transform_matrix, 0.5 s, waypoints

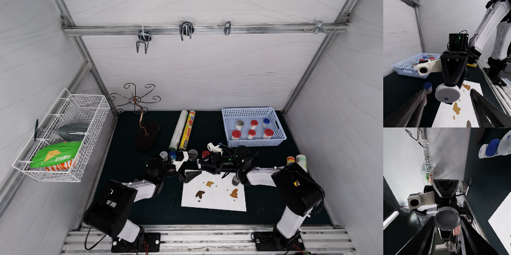R 278 22 179, -4 100 0, 0 0 -100, 43. L 277 42 183, 22 -98 -1, -98 -22 0, 82. Camera -83 62 905, 62 0 -78, -1 -100 -1
right matrix: 0.999 -0.004 -0.037 0.278 0.037 -0.001 0.999 0.022 -0.004 -1.000 -0.001 0.179; gripper: 0.043
left matrix: 0.006 -0.976 0.217 0.277 -0.006 -0.217 -0.976 0.042 1.000 0.005 -0.007 0.183; gripper: 0.082

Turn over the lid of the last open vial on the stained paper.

right matrix: 0.999 -0.003 -0.037 0.278 0.037 0.000 0.999 0.022 -0.003 -1.000 0.000 0.179; gripper: 0.033
left matrix: 0.000 -0.976 0.217 0.277 -0.002 -0.217 -0.976 0.042 1.000 0.000 -0.002 0.184; gripper: 0.041
